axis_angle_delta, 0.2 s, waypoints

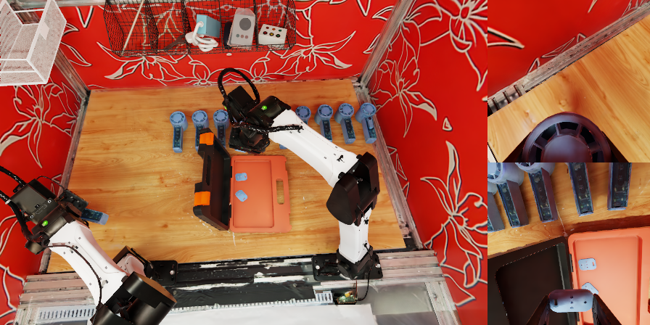R 331 0 169, 23 23 -95, -15 -95 -27, 39. L 157 495 149, 40 50 -77, 83 -55 7, 58. Camera -103 5 888, 47 -1 -88, -3 -100 0

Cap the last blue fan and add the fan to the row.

right position: -0.8 1.9 5.0; rotation: 0.85 -0.49 -0.21 14.0; gripper: 3.2
left position: 2.1 -1.9 2.0; rotation: -0.98 -0.18 -0.12 3.6; gripper: 1.8
